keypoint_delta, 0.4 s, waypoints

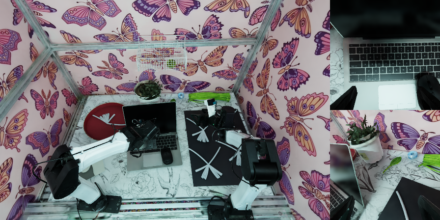R 179 732 556, -64 30 71, 77 26 58, 92. L -121 777 395, 0 90 44, 100 -4 8, 88. Camera 881, -1 78 62, 100 2 0

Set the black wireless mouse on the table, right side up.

R452492579474457393396471453 L597501510494525431506519409
